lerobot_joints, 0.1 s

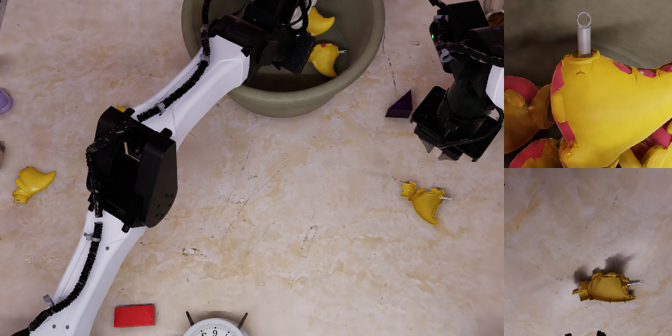R joints 11 105 85 -70 0 49, 333 -241 116, -2 0 -100, -62 -79 1, 16. L joints -31 155 140 -35 0 1, 573 -36 45, 54 -34 -77, -52 -85 1, 21. Camera -7 -1 850, 39 4 -92, 2 -100 -4
{"right_j1.pos": 10.6, "right_j2.pos": 105.4, "right_j3.pos": 85.3, "right_j4.pos": -70.5, "right_j5.pos": 0.2, "right_j6.pos": 48.8, "right_grip.pos": 17, "left_j1.pos": -30.9, "left_j2.pos": 155.2, "left_j3.pos": 140.2, "left_j4.pos": -34.5, "left_j5.pos": 0.0, "left_j6.pos": 0.5, "left_grip.pos": 23}

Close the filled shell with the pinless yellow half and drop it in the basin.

{"right_j1.pos": 10.6, "right_j2.pos": 105.4, "right_j3.pos": 85.3, "right_j4.pos": -70.5, "right_j5.pos": 0.2, "right_j6.pos": 48.8, "right_grip.pos": 17, "left_j1.pos": -31.1, "left_j2.pos": 154.8, "left_j3.pos": 141.3, "left_j4.pos": -32.0, "left_j5.pos": -0.4, "left_j6.pos": 0.6, "left_grip.pos": 16}
